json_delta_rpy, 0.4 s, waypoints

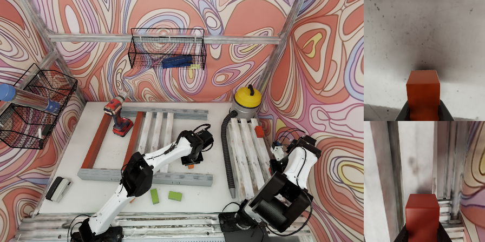R 148 -479 123, 11 -7 -99, -14 -99 5, 29. L 285 -118 39, 15 0 -99, 8 -100 2, 29. Camera -118 -16 872, 63 -8 -77, -12 -99 1

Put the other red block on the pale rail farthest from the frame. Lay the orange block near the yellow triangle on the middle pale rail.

{"right": {"position": {"x": 9.1, "y": 2.0, "z": 3.8}, "rotation": {"roll": 0.2, "pitch": -3.5, "yaw": 0.9}, "grip": 0.00}, "left": {"position": {"x": 6.8, "y": 6.0, "z": -0.4}, "rotation": {"roll": 0.8, "pitch": -1.3, "yaw": 0.6}, "grip": 0.00}}
